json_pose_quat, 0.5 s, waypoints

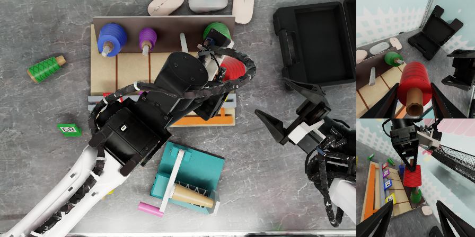R 372 -222 188, 55 84 0, 66 -43 62, 83. L 412 -99 213, 48 -64 -59, -64 -72 26, 58. Camera 278 -4 719, 10 -3 -99, 0 -100 3
{"right": {"position": [0.372, -0.222, 0.188], "rotation": [0.116, -0.478, -0.520, -0.699], "gripper": 0.083}, "left": {"position": [0.412, -0.099, 0.213], "rotation": [0.264, 0.852, -0.264, 0.366], "gripper": 0.058}}

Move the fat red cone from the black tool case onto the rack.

{"right": {"position": [0.371, -0.226, 0.186], "rotation": [0.118, -0.482, -0.517, -0.698], "gripper": 0.084}, "left": {"position": [0.421, -0.036, 0.219], "rotation": [-0.057, 0.863, -0.233, 0.445], "gripper": 0.017}}
